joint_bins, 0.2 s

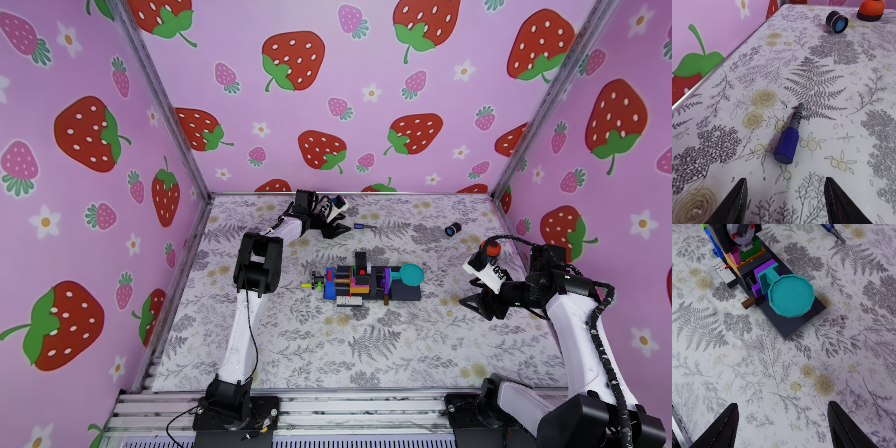R joints -18 61 52 -63 -39 -63, 231 -272 182, 42 52 -74, 77 -63 -1, 63. L joints -14 150 116 -9 49 37, 571 30 49, 28 -85 -44, -95 -30 -3, 54. Camera -123 66 883, 64 0 -77, -1 -100 0

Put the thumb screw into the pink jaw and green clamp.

128 128 128 128 128 128 174 128 128 126 130 128 126 150
